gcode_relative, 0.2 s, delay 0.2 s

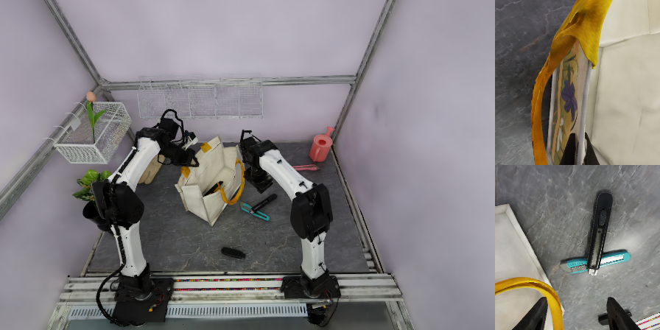R 347 -117 152, 10 4 -99, -73 -67 -10, 57. L 439 144 191, 17 -50 -85, -37 -83 41, 5. Camera -124 -86 878, 63 1 -78, -1 -100 -2

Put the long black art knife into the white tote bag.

T1 G91 G1 X-0.5 Y-4.7 Z-12.9 A-0.5 B0.9 C-0.8 S58.0
T2 G91 G1 X0.0 Y0.0 Z0.0 A0.0 B0.0 C0.0 S0.0
